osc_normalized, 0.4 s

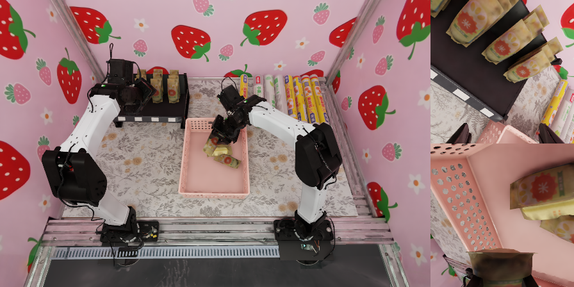R 310 4 129, 5 51 -86, -33 -80 -49, 32. L 433 254 229, 64 -13 -75, 51 -66 55, 63. Camera -167 -3 889, 51 1 -86, -1 -100 -1

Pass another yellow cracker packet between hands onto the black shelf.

[0.271, 0.179, 0.100, 0.275, -0.002, -0.355, 0.37, -0.139, -0.255, 0.013, -0.260, -0.090, 0.315, -0.36]
